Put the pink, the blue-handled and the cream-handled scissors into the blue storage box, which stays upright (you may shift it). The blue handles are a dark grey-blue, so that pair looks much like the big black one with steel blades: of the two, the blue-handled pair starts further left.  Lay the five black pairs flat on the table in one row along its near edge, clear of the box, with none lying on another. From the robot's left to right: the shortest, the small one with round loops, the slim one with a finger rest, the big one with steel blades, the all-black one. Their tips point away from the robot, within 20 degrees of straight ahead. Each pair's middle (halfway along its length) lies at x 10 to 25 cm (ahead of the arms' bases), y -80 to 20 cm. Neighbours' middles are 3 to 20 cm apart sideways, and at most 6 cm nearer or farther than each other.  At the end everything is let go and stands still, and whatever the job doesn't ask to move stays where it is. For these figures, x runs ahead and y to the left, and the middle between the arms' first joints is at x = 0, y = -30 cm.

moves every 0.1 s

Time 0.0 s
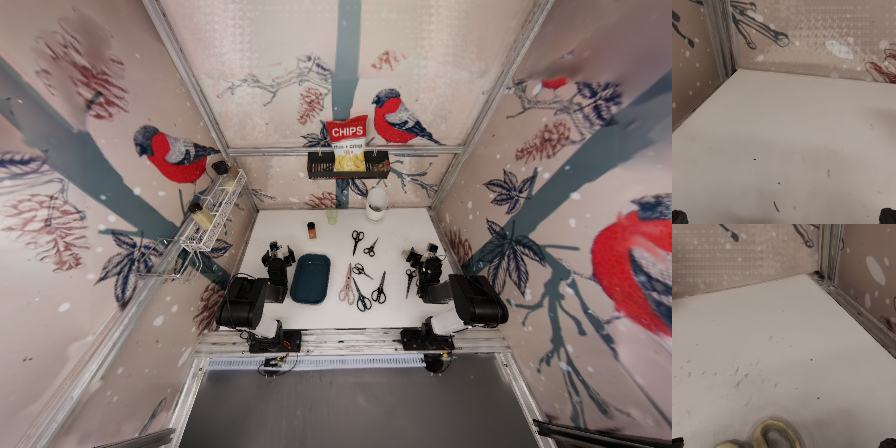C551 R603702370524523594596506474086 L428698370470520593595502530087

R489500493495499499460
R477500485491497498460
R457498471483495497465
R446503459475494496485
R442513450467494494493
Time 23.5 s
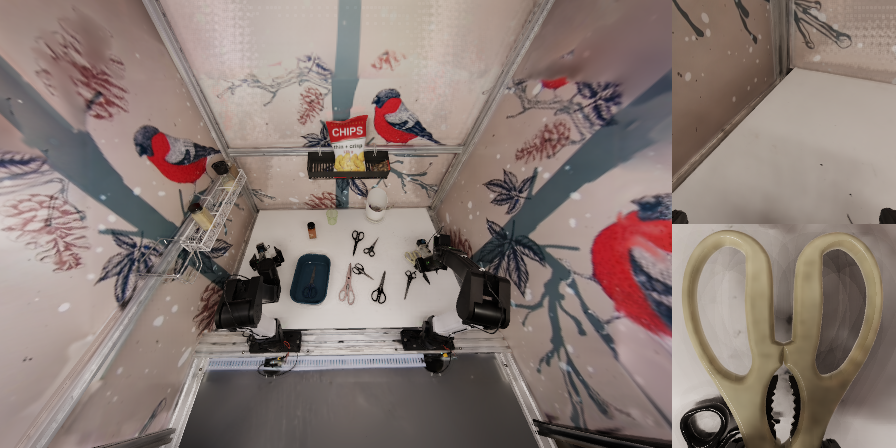C551 R600716355489595530598505520032 L412698366455520587589502546087

R503477518510499499490
R504476520511499498490
R503477519511499498490
R502481516510499499490
R501489511506499499490
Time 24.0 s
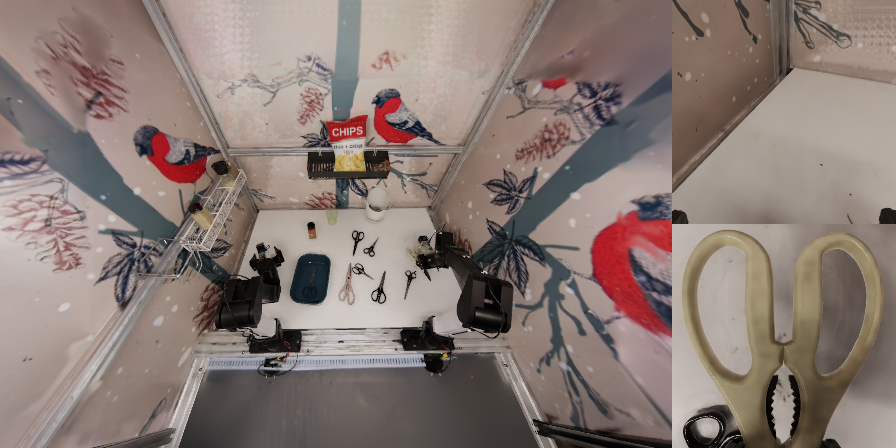C551 R601711358491592537598502521032 L412698366455520587589502546087

R500496507503499500490
R500499504
R499501502
hold
hold
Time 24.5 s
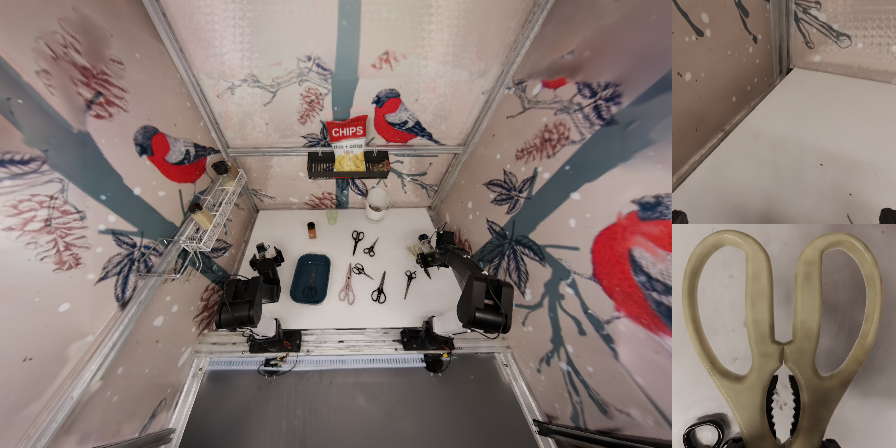C551 R601710360490592539598501522032 L412698366455520587589502546087

hold
R500502499
R500502499
R500502499
R500502499
R500502499
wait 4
R500486499500501501490
R500472500501502502490
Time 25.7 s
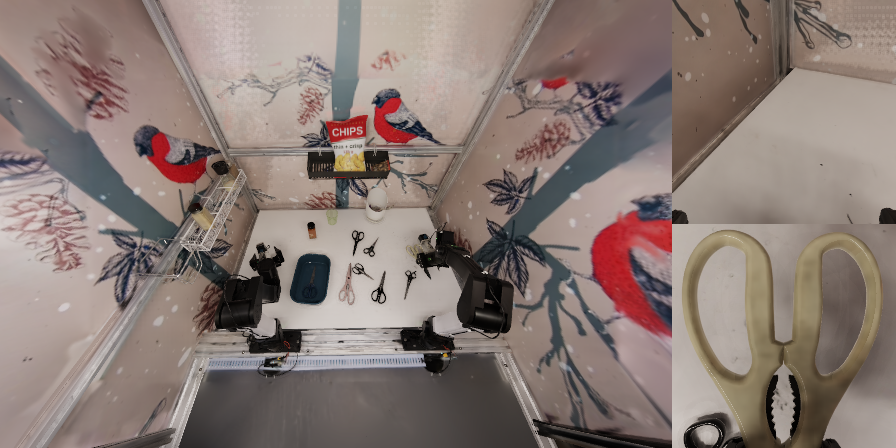C551 R601709360490592539598502522032 L412698366455520587589502546087

R493448499501504504490
R486430496502506505490
R458441488502507506490
R432462480500507508490
R416489472496508508490
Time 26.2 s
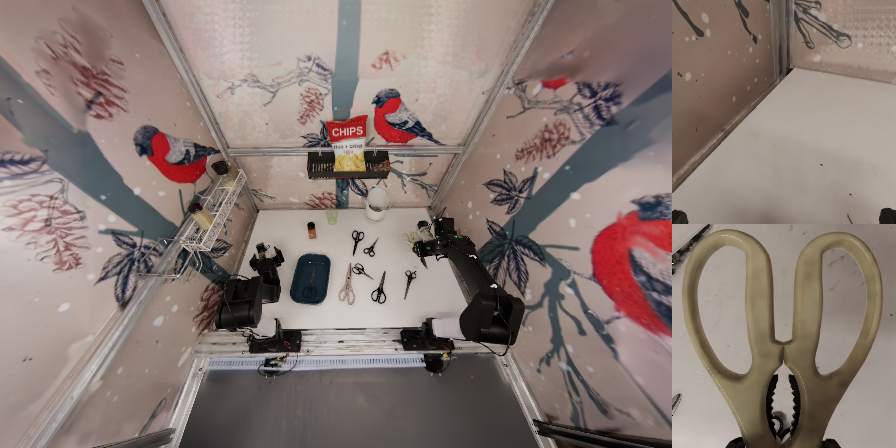C551 R586687362485587546597506522032 L412698366455520587589502546087

R419502472495512507490
R427507476496517506490
R431504481498519505490
R432500487501520505490
R431499493503520505490
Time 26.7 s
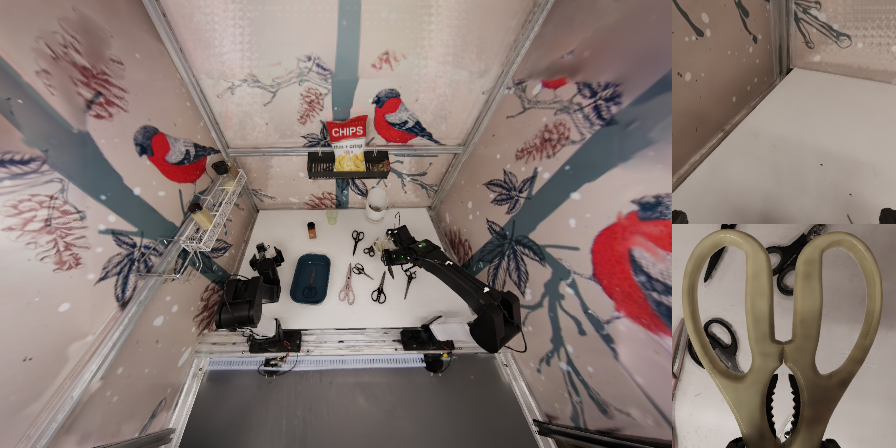C551 R550689350479589540597515518032 L412698366455520587589502546087

R429496498505520505490
R427492502507520506490
R426489502508520506490
R426489502508519507490
R426491501508519507490
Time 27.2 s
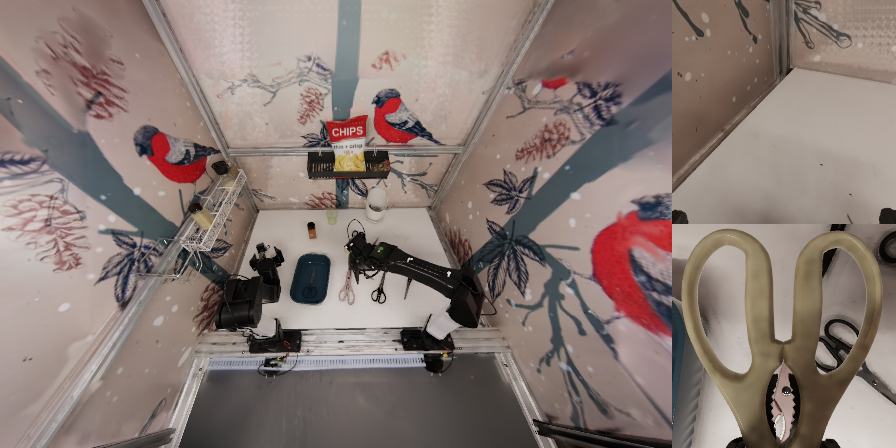C551 R515690345478588543598521508032 L412698366455520587589502546087

R427492500507518506490
R427493499507517505490
R429494497506516504490
R432497495506515503490
R434500494505515502490
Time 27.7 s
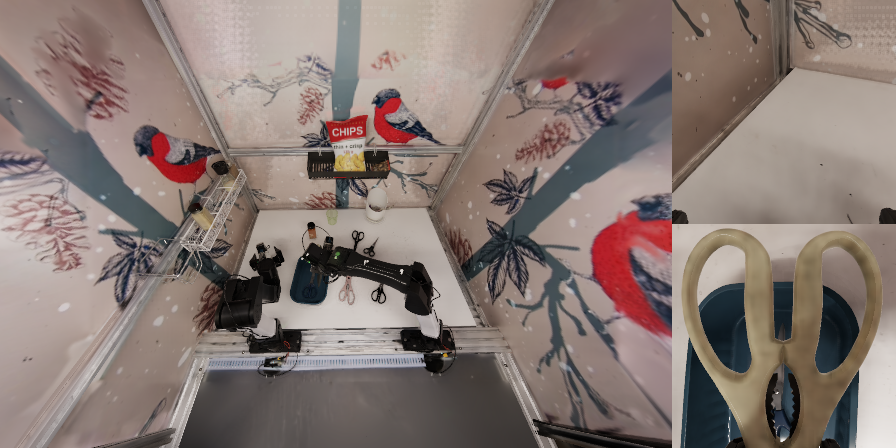C551 R481689342474584548595530499032 L412698366455520587589502546087

R458529496502513494490
R482556498499511486490
R509574501497509480490
R517574504497507479490
R517553505499505483490
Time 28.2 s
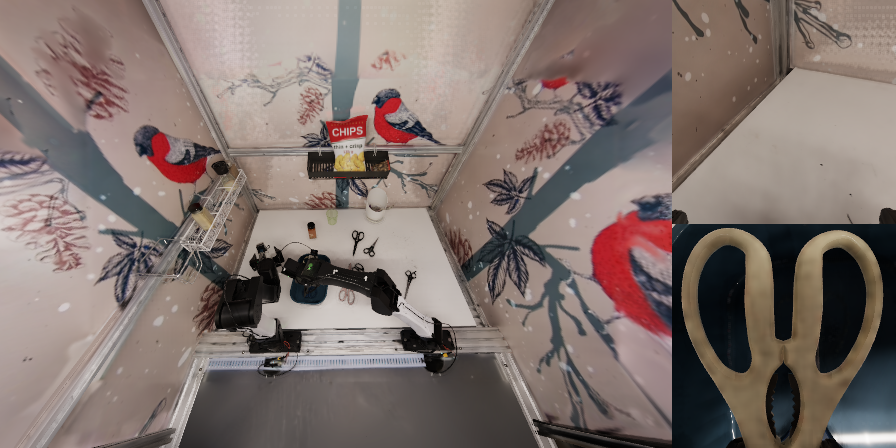C551 R467712339487589544598519490032 L412698366455520587589502546087

R513534506501504488490
R510519506502503491490
R509514505503503493490
R509509505503503494490
R511507504503503494490
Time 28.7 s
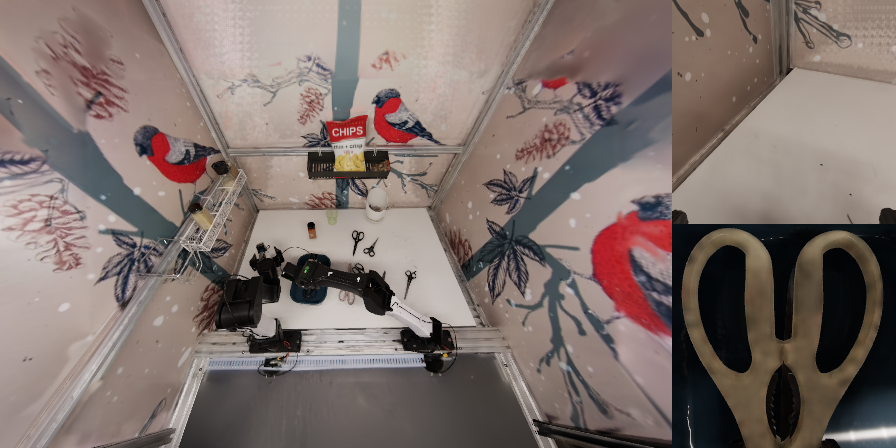C551 R467720339493590542599513489032 L412698366455520587589502546087

R510504504503503494490
R510502505503503495490
R510502505504503495490
R511504504503503494490
R511503504503502494490
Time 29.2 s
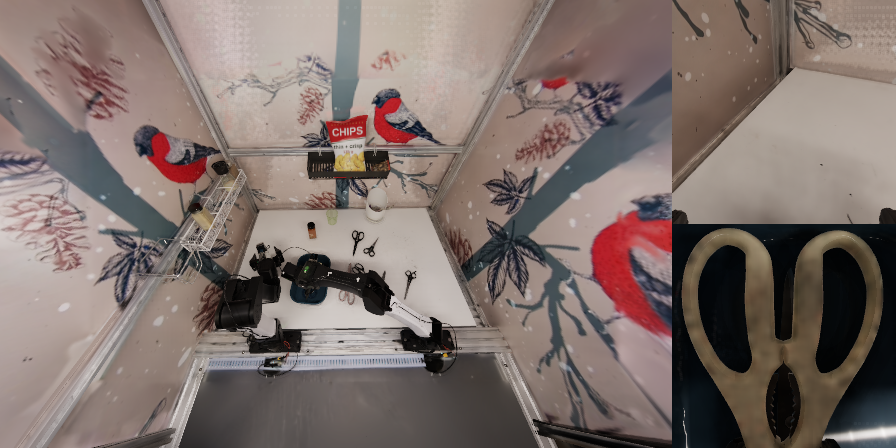C551 R468720339495590542599511488032 L412698366455520587589502546087

R509503503503502495490
R505500503503501497490
R502498502
hold
hold
